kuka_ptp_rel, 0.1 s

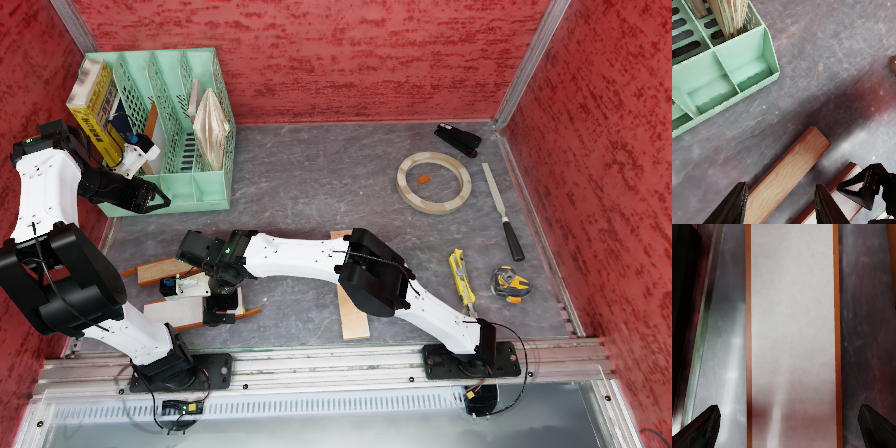R joints 72 141 122 -46 -13 -23, 142 253 50, -8 44 -89, 99 16 -1, 90. L joints 25 91 83 -72 32 48, 319 354 202, 34 -41 -85, -48 -85 22, 44. Camera -164 -1 848, 53 -3 -85, -4 -100 1

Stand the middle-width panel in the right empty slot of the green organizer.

R: PTP_REL {A1 0.06, A2 0.16, A3 -0.81, A4 1.12, A5 0.02, A6 0.07}
R: GRIP(89.9)
